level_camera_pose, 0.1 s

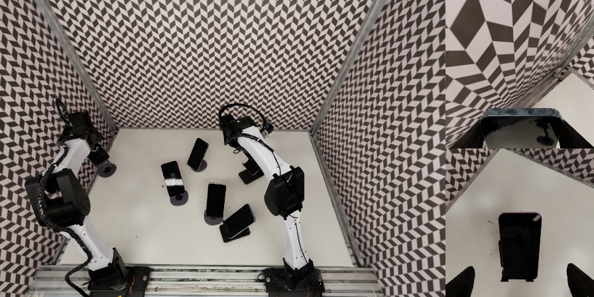R 155 667 530, 57 75 34, 51 1 -86, 97. L -588 665 580, -62 60 51, 64 -1 77, 71. Camera 869, 1 78 63, 100 -1 0
R539667382557575534551501414097 L353666395438560551564499577071

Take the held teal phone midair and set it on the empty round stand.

R539667382557575534551501414098 L351674396439562550564501577060
